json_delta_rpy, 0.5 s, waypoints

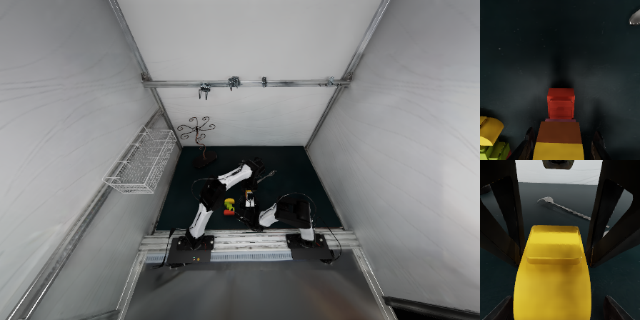R 250 -4 40, 96 0 -27, 1 -100 2, 77. L 284 0 79, -2 1 -100, 1 -100 -1, 55. Camera -133 65 886, 64 -1 -77, -2 -100 0

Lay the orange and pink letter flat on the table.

{"right": {"position": {"x": -3.6, "y": 2.3, "z": 6.9}, "rotation": {"roll": 0.9, "pitch": -0.7, "yaw": 0.1}, "grip": 0.83}, "left": {"position": {"x": 0.6, "y": -0.5, "z": 46.9}, "rotation": {"roll": -1.0, "pitch": -3.8, "yaw": -0.1}, "grip": 0.60}}
